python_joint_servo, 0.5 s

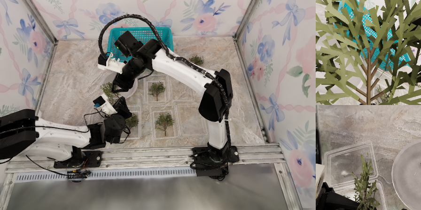R joints 51 111 109 -56 -26 -17, 247 111 225, -4 64 -76, 96 -18 -21, 56. L joints -72 73 15 38 -66 -57, 223 103 145, 98 -11 -16, 2 -78 63, 7. Camera -169 -39 838, 46 -2 -89, -4 -100 0
right.servo_j([0.883, 1.929, 1.894, -0.976, -0.454, -0.304])
right.gripper.move(0.056)
left.servo_j([-1.265, 1.272, 0.268, 0.656, -1.147, -1.003])
left.gripper.move(0.007)

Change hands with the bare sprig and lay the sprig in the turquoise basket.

right.servo_j([0.904, 1.975, 1.874, -0.918, -0.450, -0.285])
right.gripper.move(0.057)
left.gripper.move(0.000)
